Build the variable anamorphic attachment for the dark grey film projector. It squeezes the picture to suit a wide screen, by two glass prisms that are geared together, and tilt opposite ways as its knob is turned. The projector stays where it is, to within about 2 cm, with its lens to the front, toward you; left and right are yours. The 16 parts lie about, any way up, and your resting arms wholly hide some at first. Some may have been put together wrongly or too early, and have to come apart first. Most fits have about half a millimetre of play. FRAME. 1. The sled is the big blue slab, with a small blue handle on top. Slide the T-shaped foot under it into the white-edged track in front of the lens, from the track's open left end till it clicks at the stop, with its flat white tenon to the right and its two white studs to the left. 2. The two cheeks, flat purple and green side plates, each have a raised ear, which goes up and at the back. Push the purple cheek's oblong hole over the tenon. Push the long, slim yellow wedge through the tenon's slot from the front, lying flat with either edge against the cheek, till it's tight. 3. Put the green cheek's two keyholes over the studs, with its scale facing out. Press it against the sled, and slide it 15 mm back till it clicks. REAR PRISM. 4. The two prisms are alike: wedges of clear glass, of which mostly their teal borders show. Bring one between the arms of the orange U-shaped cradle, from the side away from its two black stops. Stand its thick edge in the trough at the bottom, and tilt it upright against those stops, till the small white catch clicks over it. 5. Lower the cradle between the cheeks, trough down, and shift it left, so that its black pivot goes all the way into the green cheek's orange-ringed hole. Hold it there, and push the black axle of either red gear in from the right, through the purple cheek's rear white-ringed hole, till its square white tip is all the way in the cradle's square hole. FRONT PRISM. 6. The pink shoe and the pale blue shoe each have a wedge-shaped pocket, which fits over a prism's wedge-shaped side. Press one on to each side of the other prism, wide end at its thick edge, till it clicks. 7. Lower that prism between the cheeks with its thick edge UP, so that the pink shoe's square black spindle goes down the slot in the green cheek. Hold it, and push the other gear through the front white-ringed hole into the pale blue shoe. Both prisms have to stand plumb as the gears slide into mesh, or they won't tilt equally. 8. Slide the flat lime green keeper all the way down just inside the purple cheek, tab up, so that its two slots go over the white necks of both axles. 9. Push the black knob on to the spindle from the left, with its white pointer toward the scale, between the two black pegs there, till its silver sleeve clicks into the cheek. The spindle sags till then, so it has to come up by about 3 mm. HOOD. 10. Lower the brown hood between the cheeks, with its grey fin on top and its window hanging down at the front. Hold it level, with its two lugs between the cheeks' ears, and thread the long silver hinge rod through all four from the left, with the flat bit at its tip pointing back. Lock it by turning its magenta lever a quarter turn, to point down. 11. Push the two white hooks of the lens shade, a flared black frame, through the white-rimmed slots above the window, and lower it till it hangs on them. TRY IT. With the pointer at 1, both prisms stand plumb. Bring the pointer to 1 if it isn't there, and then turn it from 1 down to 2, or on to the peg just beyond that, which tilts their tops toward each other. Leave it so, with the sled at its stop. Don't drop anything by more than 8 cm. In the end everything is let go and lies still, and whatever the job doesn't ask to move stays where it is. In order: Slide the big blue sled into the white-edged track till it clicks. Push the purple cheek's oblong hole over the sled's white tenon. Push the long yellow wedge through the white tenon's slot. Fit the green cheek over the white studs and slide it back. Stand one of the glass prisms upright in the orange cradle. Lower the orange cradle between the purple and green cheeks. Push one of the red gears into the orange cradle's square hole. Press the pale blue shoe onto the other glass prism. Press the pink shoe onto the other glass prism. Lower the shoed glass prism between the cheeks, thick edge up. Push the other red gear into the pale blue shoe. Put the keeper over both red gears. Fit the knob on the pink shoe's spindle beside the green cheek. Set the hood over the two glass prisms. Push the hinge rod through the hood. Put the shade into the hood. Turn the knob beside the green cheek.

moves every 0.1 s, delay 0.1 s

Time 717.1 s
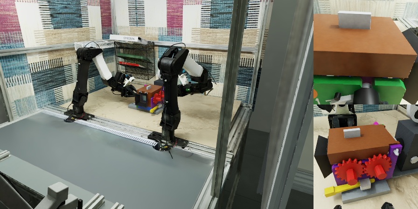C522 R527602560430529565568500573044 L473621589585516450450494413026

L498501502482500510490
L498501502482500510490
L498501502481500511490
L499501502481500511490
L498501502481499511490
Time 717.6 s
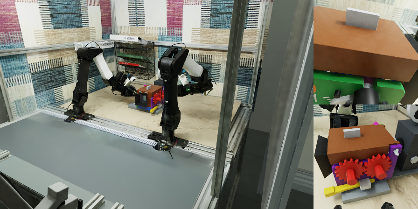C522 R527602560430529565568500573044 L473621589584515448451480415026

L498501502481499510490
L498501502481499510490
L498501503482500510490
L498501503485500508490
L498501502488500507490
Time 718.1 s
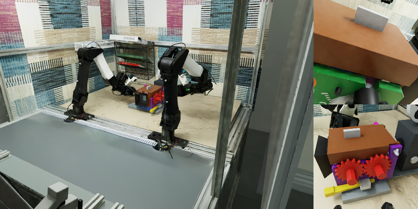C522 R527602560430529565568500573044 L473621589583514446453465419026

L498501502490499505490
L498501502491499505490
L499501502493500504490
L498501502494500503490
L498501502495500503490
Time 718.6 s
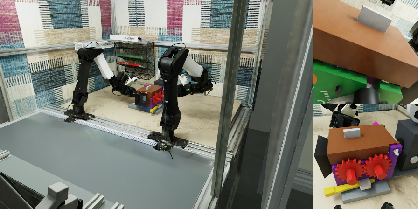C522 R527602560430529565568500573044 L473621589583514445455459421026

L499501502496499502490
L499501502497499502490
hold
hold
hold
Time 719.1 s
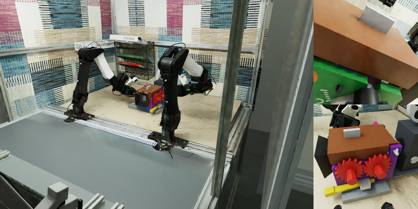C522 R527602560430529565568500573044 L472621589582513445455454423026

L500501500499500501490
L500501500497500502490
L500501500497500501490
hold
hold
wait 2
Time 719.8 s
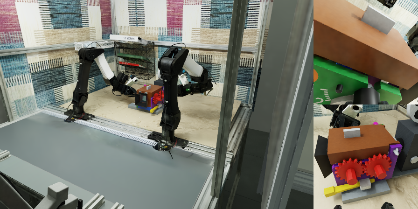C522 R527602560430529565568500573044 L472621589582512444456452424026

L500500500500500500516
L500500500501500499516
L489496509502500499512
L478486519505501495500
L476471526513499491500
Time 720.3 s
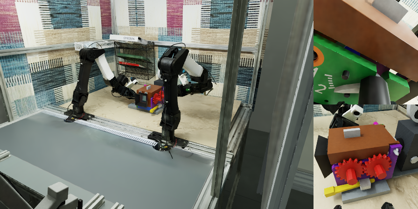C522 R527602560430529565568500573044 L471625589582516445460447425041

L477459526519498487500
L480459523524495487500
L485458521528496486500
L489465516528497487500
L492472515525498488500
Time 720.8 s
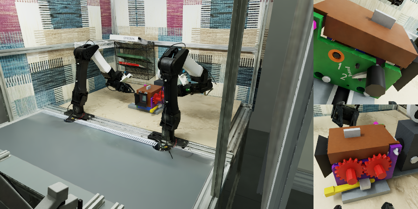C522 R527602560430529565568500573044 L463617599586520453462464415041

L493477515522498489500
L496479510517499491500
L496480508516500491500
L496481508516500491500
L495481509517499491500
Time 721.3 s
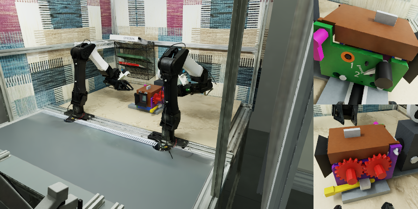C522 R527602560430529565568500573044 L460616603588524460464481409041

L495481510517499491500
L496481509517499491500
L498480507514500491500
L499481505512501492500
L500480504510501492500
